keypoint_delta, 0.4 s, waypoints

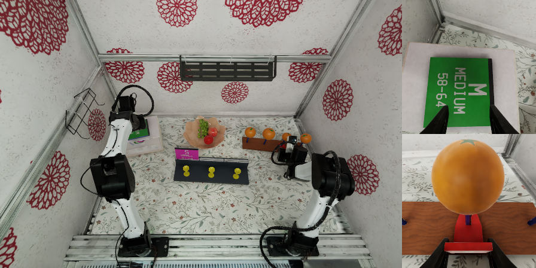R 471 857 582, 12 48 87, 99 -1 -13, 46. L -319 696 619, -13 80 58, 95 -6 30, 49. Camera 894, 0 78 63, 100 0 0

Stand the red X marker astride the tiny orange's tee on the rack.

R500501499511502499490502501 L486511530491495507482488504
